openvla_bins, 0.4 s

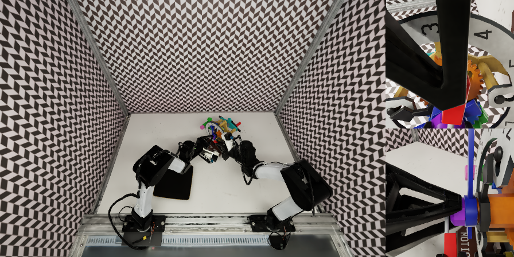R 142 86 878, -67 -38 64, 72 -52 45, 9. L 104 55 898, 74 -52 42, -9 54 83, 24. Camera 881, -2 -63 -78

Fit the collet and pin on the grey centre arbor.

127 127 128 128 128 127 0 128 128 128 128 128 128 0
